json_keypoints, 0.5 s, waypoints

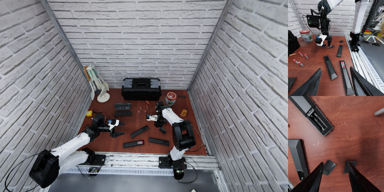R 287 -201 66, 2 18 -98, 99 -15 0, 58. L 182 65 184, 7 -97 -25, -100 -8 4, 70. Camera -112 -102 932, 63 2 -77, 3 -100 -1
{"right": {"points": [284.4, -222.3, 183.7, 248.5, -195.4, 65.7, 325.9, -206.8, 65.5]}, "left": {"points": [173.1, 181.0, 213.9, 137.0, 61.3, 186.0, 226.2, 68.6, 182.7]}}

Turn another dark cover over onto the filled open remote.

{"right": {"points": [323.2, -253.1, 176.6, 285.8, -233.4, 57.4, 363.6, -250.4, 56.8]}, "left": {"points": [197.7, 175.1, 239.2, 153.2, 55.1, 233.3, 243.0, 55.4, 232.6]}}
